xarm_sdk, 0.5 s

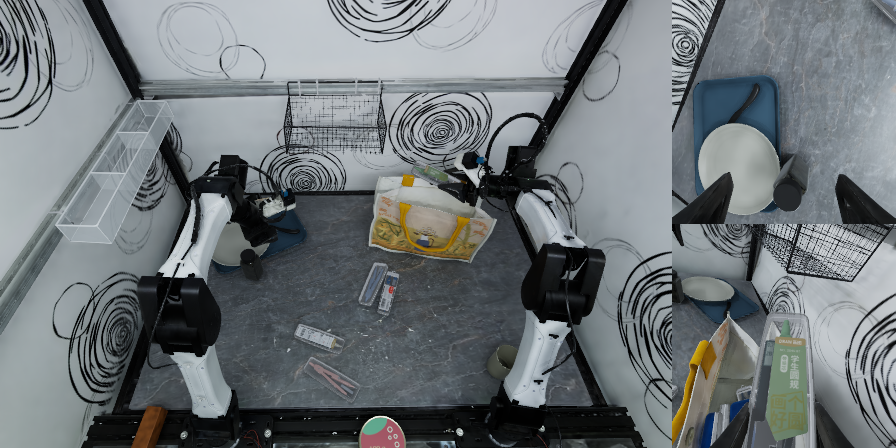R 540 -240 267, 49 83 -27, 86 -41 31, 42. L 433 230 212, 35 -30 -89, -89 -41 -22, 76. Camera -129 60 892, 64 -1 -77, -2 -100 0
right.set_servo_cartesian([540.5, -240.3, 266.6, 131.4, -65.6, 110.6])
right.set_gripper_position(382)
left.set_servo_cartesian([432.8, 230.4, 212.3, -166.3, -24.3, -70.8])
left.set_gripper_position(693)

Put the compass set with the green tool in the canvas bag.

right.set_servo_cartesian([542.5, -243.0, 265.2, 131.2, -65.6, 110.8])
right.set_gripper_position(0)
left.set_servo_cartesian([432.8, 230.1, 212.4, -166.4, -24.4, -70.9])
left.set_gripper_position(698)
